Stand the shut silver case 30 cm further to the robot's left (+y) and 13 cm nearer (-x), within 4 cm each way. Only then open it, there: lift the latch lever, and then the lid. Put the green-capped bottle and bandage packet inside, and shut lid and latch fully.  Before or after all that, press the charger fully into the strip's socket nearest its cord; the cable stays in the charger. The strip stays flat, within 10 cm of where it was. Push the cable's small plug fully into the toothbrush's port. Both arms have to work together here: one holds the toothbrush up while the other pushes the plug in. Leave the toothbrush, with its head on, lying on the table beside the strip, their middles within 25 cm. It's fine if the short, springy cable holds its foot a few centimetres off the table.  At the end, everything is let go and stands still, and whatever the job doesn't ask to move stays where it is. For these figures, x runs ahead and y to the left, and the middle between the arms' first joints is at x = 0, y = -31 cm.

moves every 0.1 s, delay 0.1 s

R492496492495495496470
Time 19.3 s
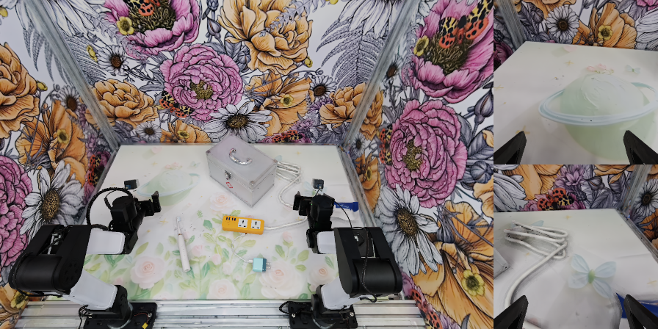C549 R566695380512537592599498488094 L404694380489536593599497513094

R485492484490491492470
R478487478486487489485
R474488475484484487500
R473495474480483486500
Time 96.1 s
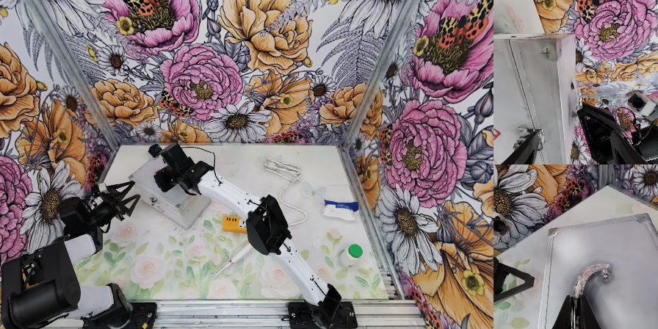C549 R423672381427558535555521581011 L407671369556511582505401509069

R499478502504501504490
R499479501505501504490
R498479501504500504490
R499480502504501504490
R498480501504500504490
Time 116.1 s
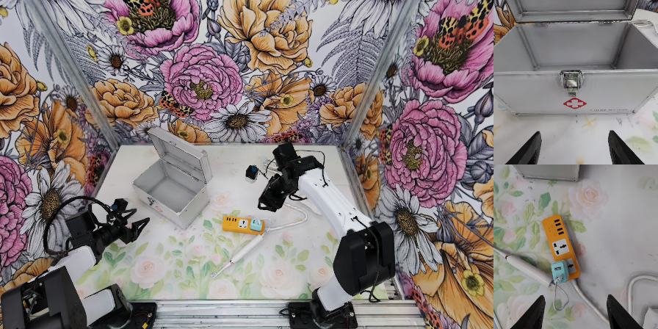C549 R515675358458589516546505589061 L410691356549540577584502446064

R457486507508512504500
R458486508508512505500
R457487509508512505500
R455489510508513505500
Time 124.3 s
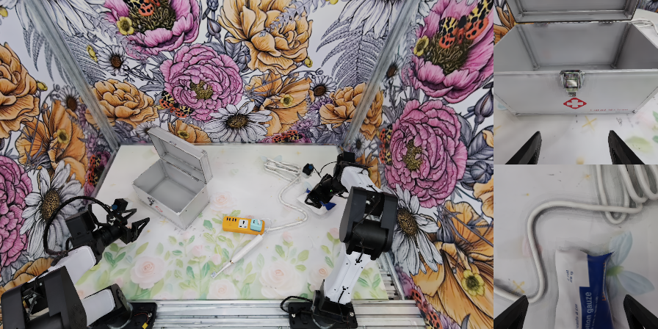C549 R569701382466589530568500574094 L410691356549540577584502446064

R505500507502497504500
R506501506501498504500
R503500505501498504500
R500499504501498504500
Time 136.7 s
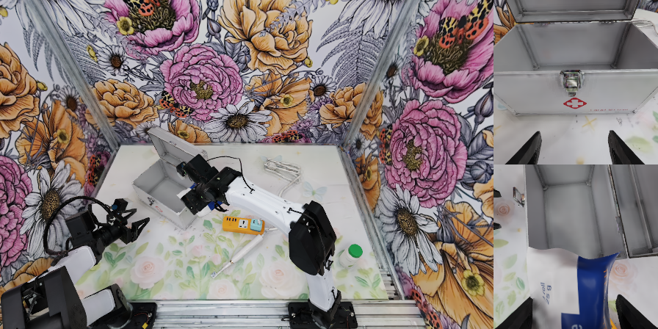C549 R459673363456582537564500577078 L410691356549540577584502446064

R468501524504493505500
R471500523503494505500
R470502524503494505500
R470503525503494505500
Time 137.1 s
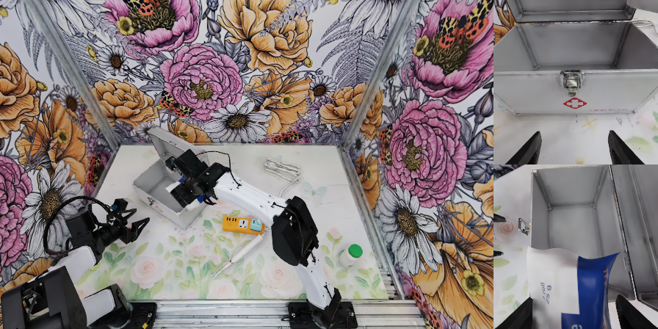C549 R448674370450578539561500579078 L410691356549540577584502446064

R472503523503494505500
R472510523503494504500
R472516523503495504500
R477514520502495504500
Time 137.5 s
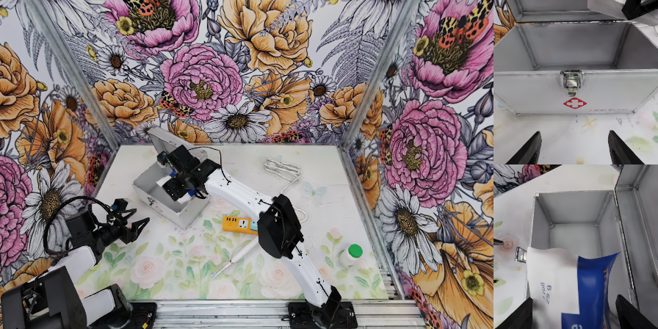C549 R438675378445574540558500581078 L410691356549540577584502446064

R479521518502496503500
R479524518502496504500
R477529519503497505500
R477536518503497504500
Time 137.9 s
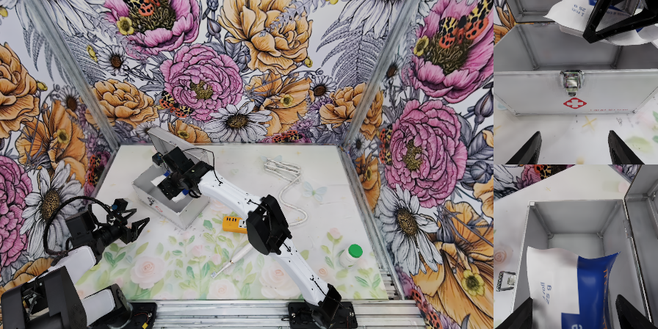C549 R431682383442571540557500582078 L410691356549540577584502446064

R479539517503498504500
R478537517503498505500
R481529515503498505500
R484521514503498506500
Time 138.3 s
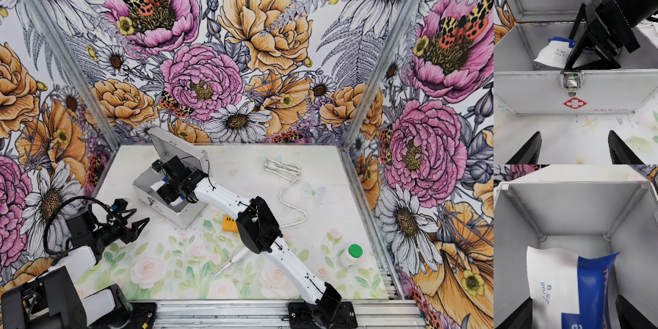C549 R425696387441570540556500583078 L410691356549540577584502446064

R487516511503498505500
R489514510503498505500
R489516509503498505500
R490520509502498504500
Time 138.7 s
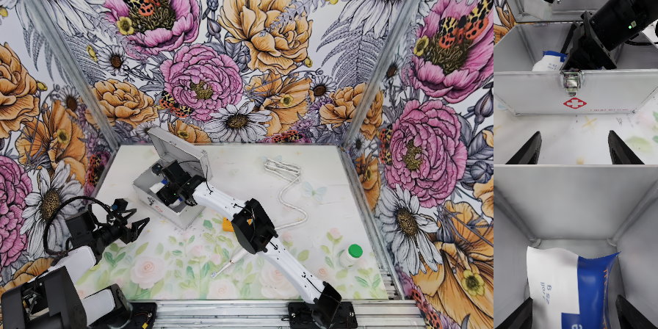C549 R422702390439567542556500583078 L410691356549540577584502446064

R491522508502498503500
R491523508502498503500
R494516506501498503500
R496507505501499503500
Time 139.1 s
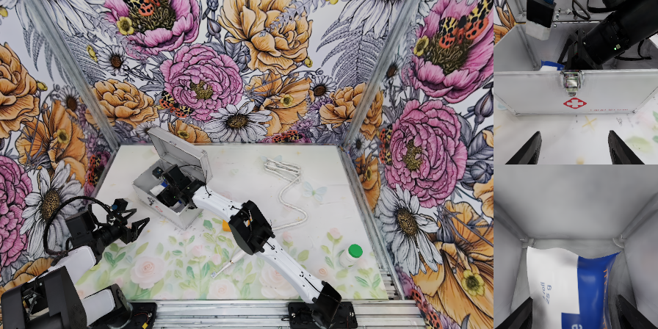C549 R420709392438566543556499583078 L410691356549540577584502446064

R498505503500499502514
R499506502500499501511
R500507502500499501506
R500507502
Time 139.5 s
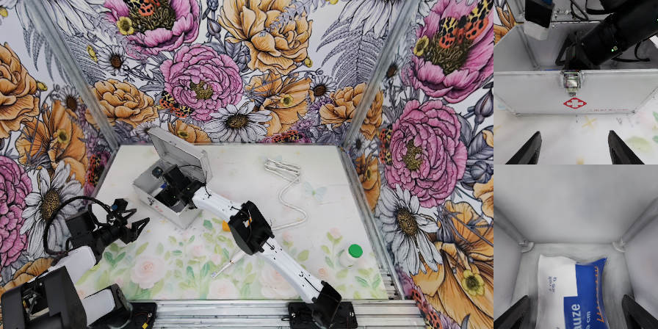C549 R419708392437564543556499583090 L410691356549540577584502446064

R500507501
R501509499
R502509499
R502510498
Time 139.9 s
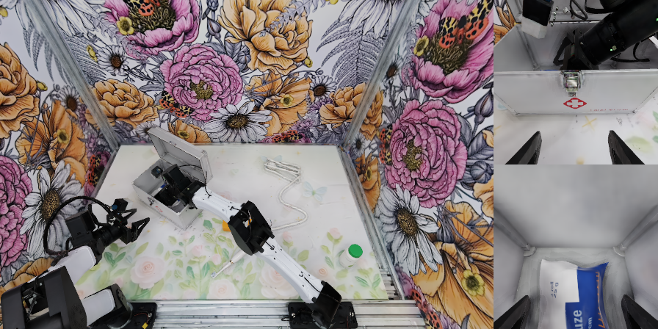C549 R418707393435562544555500583089 L410691356549540577584502446064

R504497497
R505485496499499499500
R508473495
R510462493
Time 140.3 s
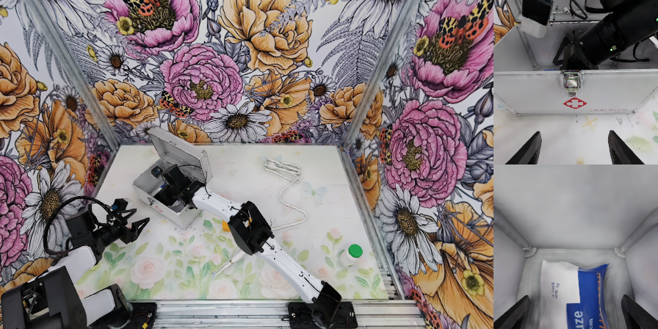C549 R418707392435562543555500584089 L410691356549540577584502446064

R519446488499500497500
R526429485499500497500
R521428489
R523420489501500500500
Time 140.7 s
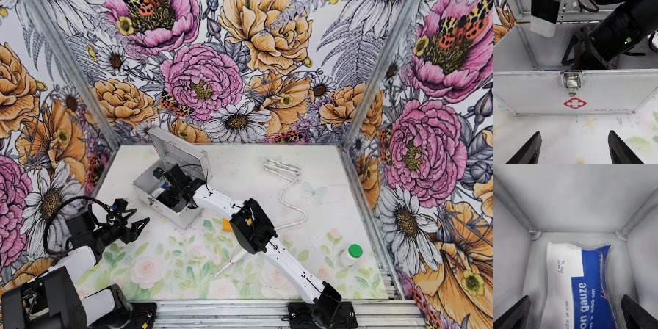C549 R423704388439569539555501584089 L410691356549540577584502446064

R529427485499500497500
R541437475496501492500
R549439469495502491500
R550445467496503492500
